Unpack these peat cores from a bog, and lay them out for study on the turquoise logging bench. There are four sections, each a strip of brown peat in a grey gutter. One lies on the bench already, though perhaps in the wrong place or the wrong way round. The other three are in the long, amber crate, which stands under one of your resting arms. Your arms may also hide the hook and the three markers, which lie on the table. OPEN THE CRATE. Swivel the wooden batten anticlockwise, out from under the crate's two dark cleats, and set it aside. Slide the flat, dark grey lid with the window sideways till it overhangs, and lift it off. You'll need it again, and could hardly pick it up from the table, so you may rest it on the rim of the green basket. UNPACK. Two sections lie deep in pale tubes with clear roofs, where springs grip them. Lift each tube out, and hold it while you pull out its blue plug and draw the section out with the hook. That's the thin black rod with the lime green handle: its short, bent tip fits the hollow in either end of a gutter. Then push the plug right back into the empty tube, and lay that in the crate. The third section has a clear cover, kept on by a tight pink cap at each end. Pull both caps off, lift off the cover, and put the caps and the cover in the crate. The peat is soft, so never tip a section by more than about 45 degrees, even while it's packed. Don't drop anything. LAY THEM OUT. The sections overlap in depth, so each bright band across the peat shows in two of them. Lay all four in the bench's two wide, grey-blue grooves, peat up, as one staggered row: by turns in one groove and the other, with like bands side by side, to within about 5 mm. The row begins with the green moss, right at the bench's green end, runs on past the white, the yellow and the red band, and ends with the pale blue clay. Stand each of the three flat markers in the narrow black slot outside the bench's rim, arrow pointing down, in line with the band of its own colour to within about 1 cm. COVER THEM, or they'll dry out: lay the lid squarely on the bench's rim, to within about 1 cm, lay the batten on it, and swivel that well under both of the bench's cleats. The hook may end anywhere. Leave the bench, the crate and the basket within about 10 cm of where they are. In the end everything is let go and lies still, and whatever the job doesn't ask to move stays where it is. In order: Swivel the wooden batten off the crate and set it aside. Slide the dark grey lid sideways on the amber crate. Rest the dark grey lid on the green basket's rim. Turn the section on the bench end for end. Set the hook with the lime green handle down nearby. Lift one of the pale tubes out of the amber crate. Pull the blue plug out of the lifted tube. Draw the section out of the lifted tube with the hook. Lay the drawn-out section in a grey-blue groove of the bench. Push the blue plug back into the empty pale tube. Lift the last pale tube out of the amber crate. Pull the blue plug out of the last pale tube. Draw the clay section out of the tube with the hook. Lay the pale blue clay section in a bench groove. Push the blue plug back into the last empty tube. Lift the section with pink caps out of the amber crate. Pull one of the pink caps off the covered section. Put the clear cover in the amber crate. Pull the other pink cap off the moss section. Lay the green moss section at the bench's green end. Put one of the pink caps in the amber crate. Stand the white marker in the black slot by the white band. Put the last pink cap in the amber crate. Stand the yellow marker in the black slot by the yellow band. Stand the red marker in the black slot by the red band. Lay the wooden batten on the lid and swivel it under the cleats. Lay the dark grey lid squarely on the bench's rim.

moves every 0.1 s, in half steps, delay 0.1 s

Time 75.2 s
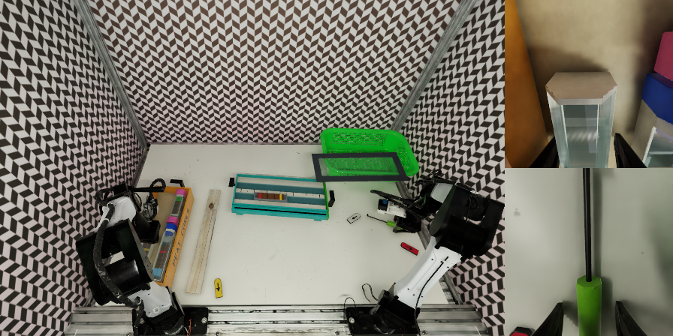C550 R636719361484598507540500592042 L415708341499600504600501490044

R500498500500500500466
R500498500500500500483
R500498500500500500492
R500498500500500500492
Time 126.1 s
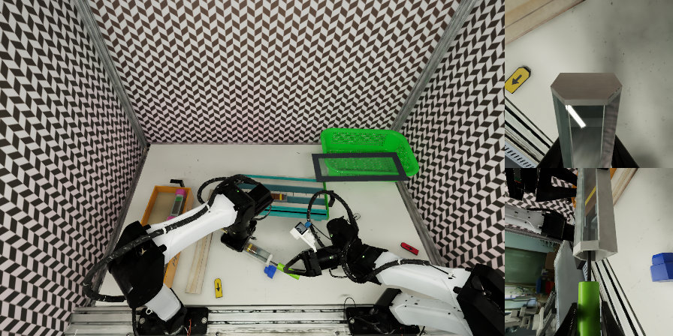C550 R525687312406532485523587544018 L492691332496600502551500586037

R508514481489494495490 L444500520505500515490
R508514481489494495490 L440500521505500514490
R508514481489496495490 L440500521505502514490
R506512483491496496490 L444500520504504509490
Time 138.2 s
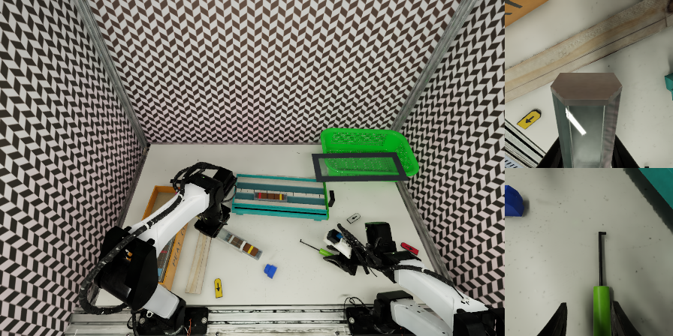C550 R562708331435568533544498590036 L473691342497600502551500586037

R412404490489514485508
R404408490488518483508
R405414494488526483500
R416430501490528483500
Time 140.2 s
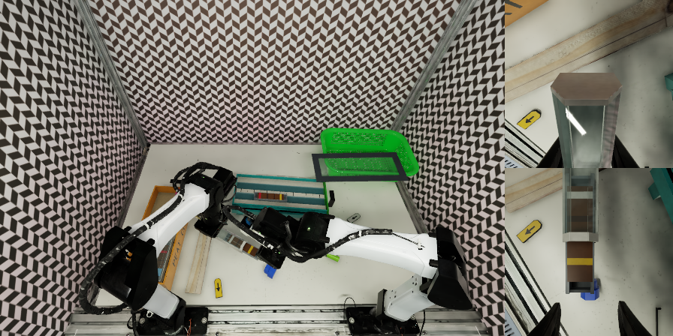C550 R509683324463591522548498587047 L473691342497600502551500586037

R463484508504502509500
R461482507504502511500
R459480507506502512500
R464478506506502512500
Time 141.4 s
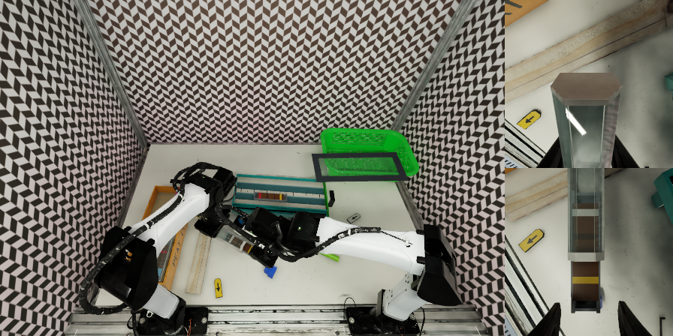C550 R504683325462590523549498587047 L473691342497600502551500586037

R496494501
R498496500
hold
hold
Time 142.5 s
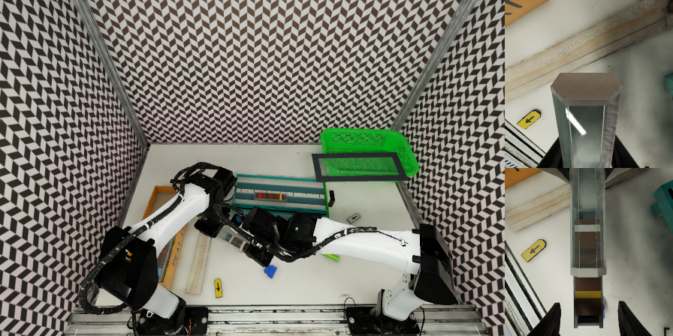C550 R501684326459588524550499587047 L473691342497600502551500586037

R490528506
R491528504
R493530504
R495530505
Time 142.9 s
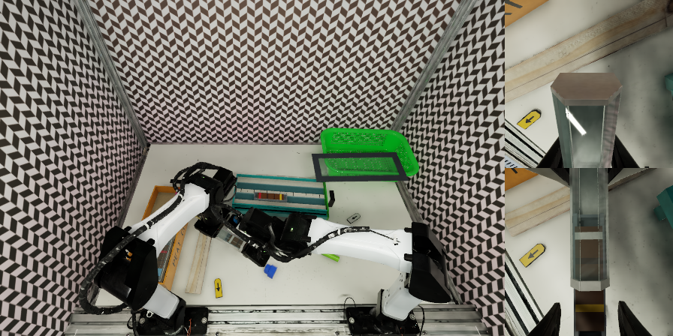C550 R499685327459588524550499587047 L473691342497600502551500586037

R499526504
R501522502
R504520501
R504520501
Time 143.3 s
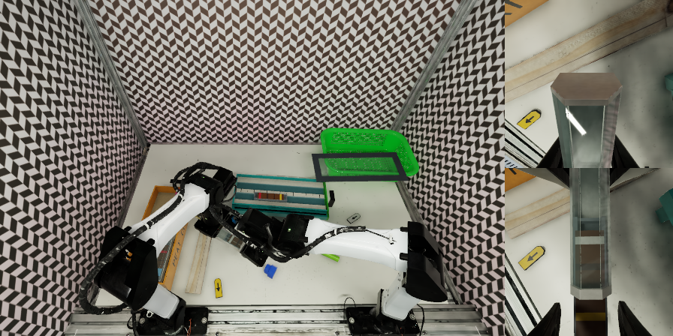C550 R498686327458588524550499587047 L473691342497600502551500586037

R506520501
R506520499
R506516499
R506512499
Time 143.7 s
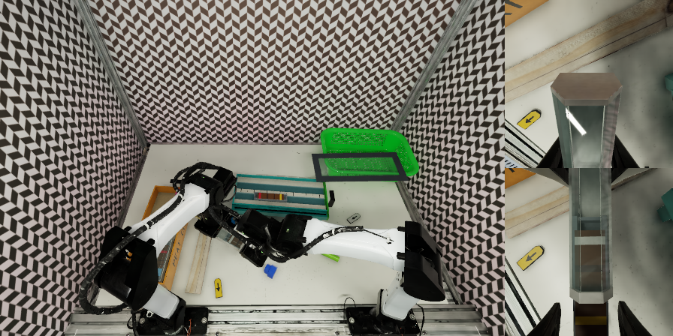C550 R498688327459588524550499587047 L473691342497600502551500586037

R506508499
R504506501
R502502500
hold
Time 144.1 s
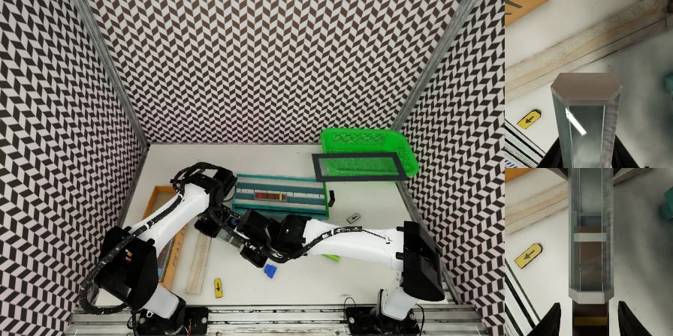C550 R498689327460588524549499587047 L473691342497600502551500586037

hold
hold
R502500500500500500471
R502500500500500500471
R502500500500500500484
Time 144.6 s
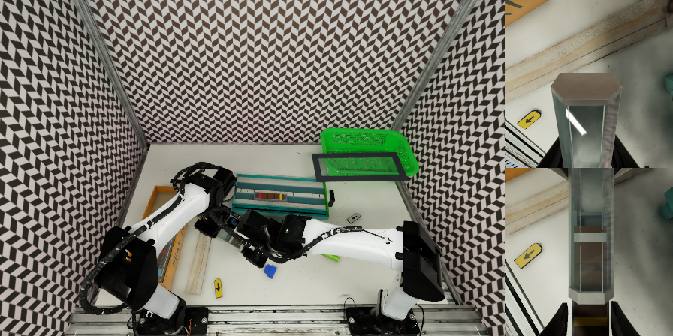C550 R498689327460589524549498587032 L473691342496600502552500586037

R500500498498500500490
R500500498498500500490
R500500498498500500490
L500500502
L497500503
L492500506
L488500509
L483500512
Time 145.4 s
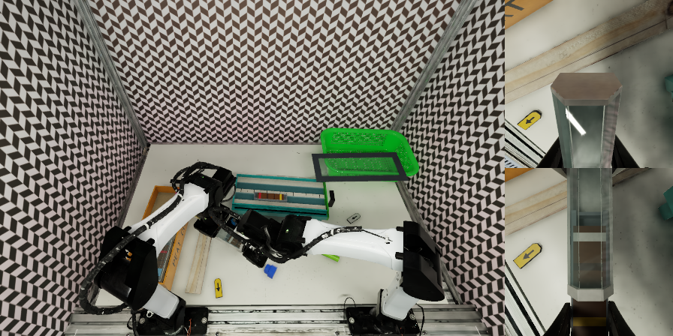C550 R498689327460589524549498587029 L472691343496600502551501586037

L478500515
L473500520
L468498523
L465498527502506499490
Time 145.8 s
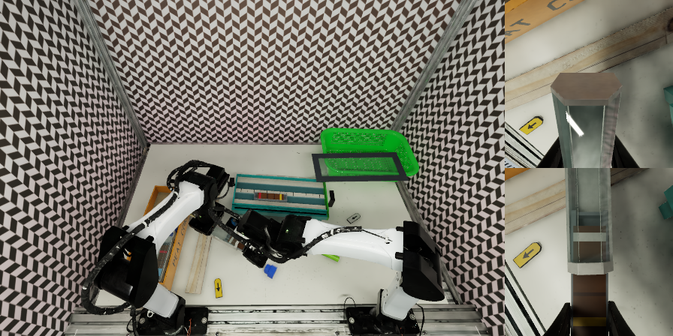C550 R498689327461589524549498587029 L467692344496600501549501587037

L465498529502508499490
L478498524502508499490
L483498521502510499490
L485496519502508499490
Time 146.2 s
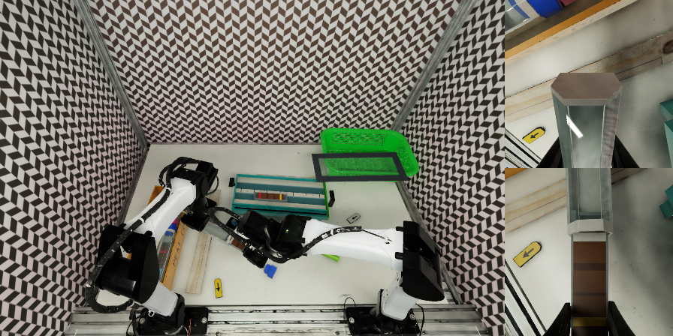C550 R498689327461589524549498587029 L461692348496600501549501587037

L483496519502506499490
L484498517502506499490
L493498513502506499490
L493498513502506499490
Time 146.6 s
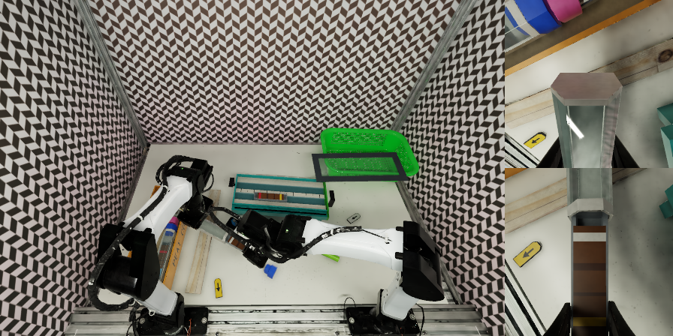C550 R498689327461589523549498587029 L458692350496600501549501587037

L493498513500506498490
L488498516
L489498514
R498496501 L496500507
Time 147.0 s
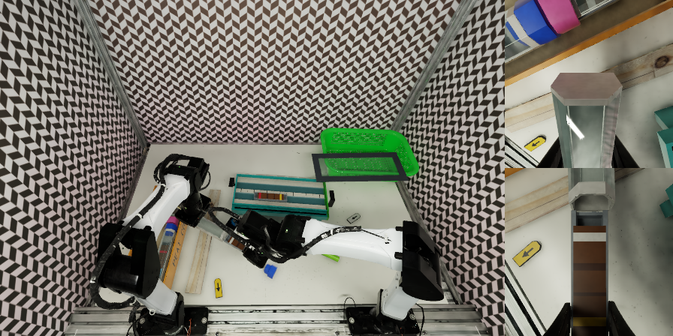C550 R499689327461589523549498587029 L456692351496600502549501587037

R498496501
R498496501 L503500503
R498496501 L503500503
R498496501 L503500503
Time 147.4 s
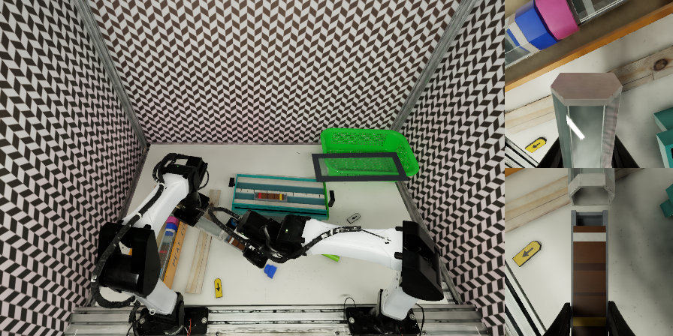C550 R499689327461589523549498587029 L456692352496600502550501587037

R498496501
R498496501
R498496501
R498496501
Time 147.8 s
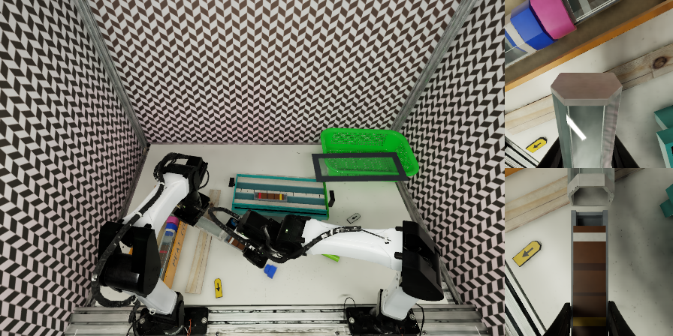C550 R499689327461589523549498587029 L456692352496600502552501586037

R498496501
R498496500
R498496500
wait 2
R504490501501508502490
R508484500500516502490
R519468498500530502490
R531454499500544500490
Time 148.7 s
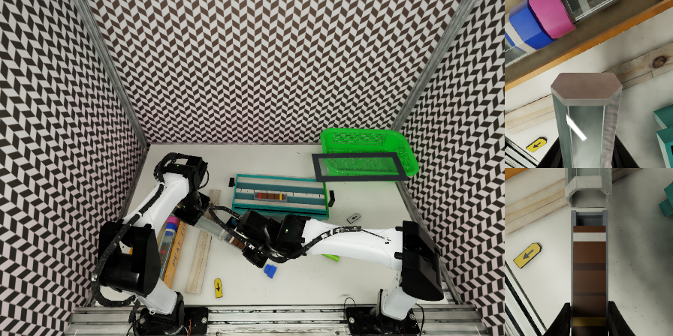C550 R498689327461589524552499586029 L456691352497600502552500586037

R542442495500552500490
R548442495500556498490
R558452499499558496490
R566462501499560494490
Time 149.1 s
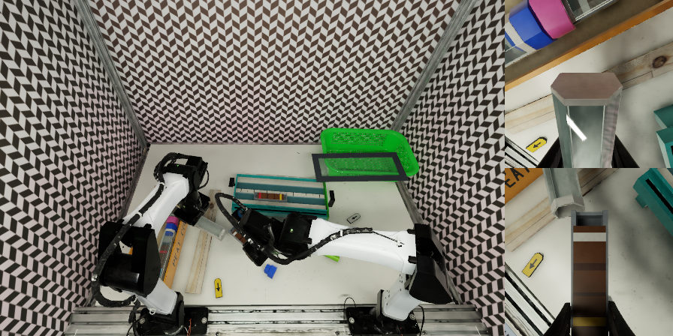C550 R501681327465588532569502572029 L456691352497600502552500586037

R564488507498560491490
R559506510500560492490
R544528512500560492490
R532544514502560492490
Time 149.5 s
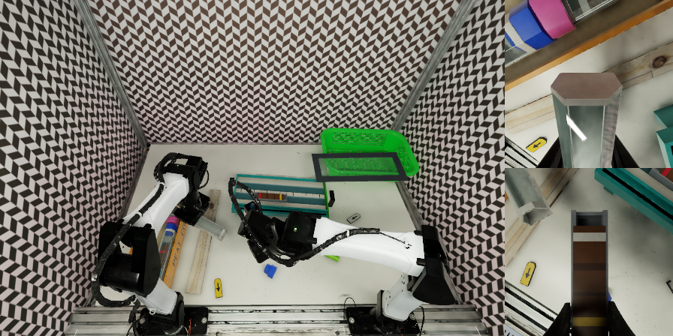C550 R506678328474589538586503551029 L456691352497600502552500586037

R519560515500560492490
R511570513500560492490
R507566514502560492490
R506560512502560492490
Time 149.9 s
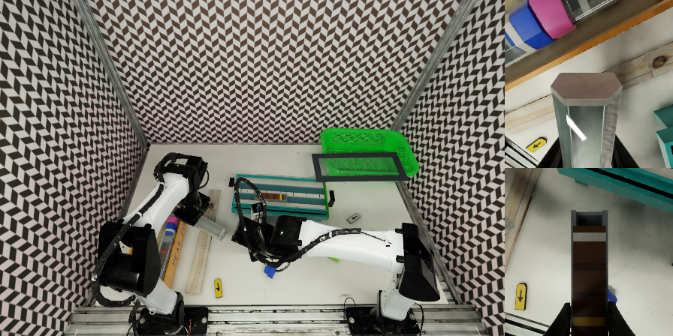C550 R507686330486590542597503525029 L456691352497600502552500586037

R504556511504560493490
R506558512504560493490
R510560509502560490490
R511560507503560488490
